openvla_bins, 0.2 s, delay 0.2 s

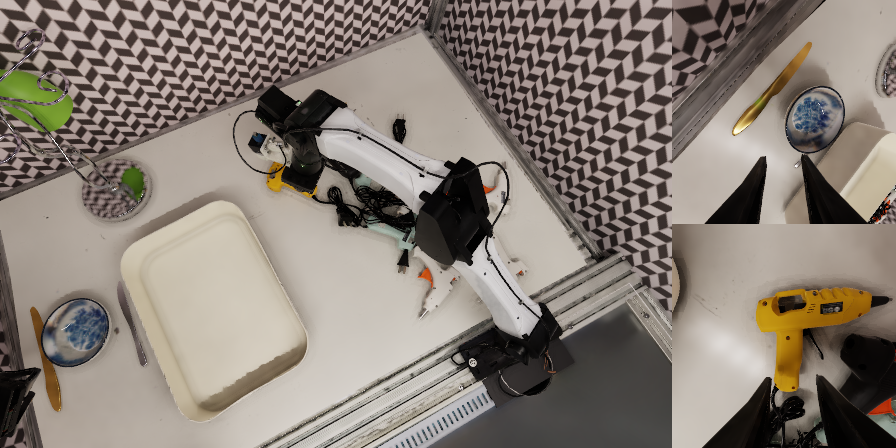R -68 -96 768, -15 25 96, 36 -89 28, 46. L -500 263 592, -5 -5 100, 30 -95 -3, 35. Camera 750, 0 -31 -95

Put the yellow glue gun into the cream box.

128 129 129 127 129 128 129 128 128 128 128 128 128 97
